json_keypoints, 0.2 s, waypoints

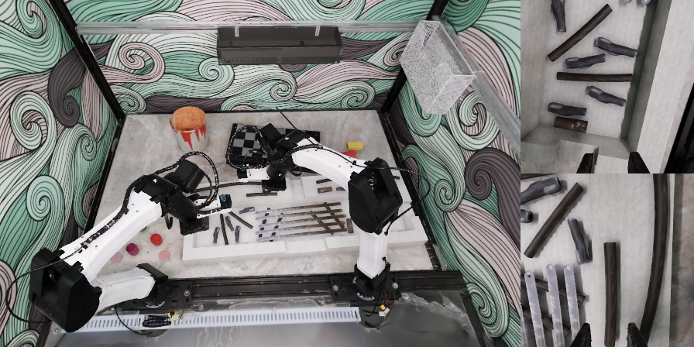R 300 -22 110, 3 30 -95, 100 2 4, 24. L 167 163 136, 7 -28 -96, -98 -22 -1, 23. Camera -180 21 918, 55 -3 -83, -4 -100 1
{"right": {"points": [295.8, -57.5, 224.9, 277.4, -22.3, 109.5, 321.8, -21.2, 111.3]}, "left": {"points": [158.3, 197.1, 251.1, 146.2, 158.5, 136.1, 188.4, 168.0, 136.6]}}

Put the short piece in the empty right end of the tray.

{"right": {"points": [301.0, -44.4, 210.8, 285.7, -9.3, 94.9, 329.9, -9.1, 97.6]}, "left": {"points": [149.7, 206.4, 249.0, 134.0, 167.1, 134.6, 177.0, 176.1, 134.1]}}
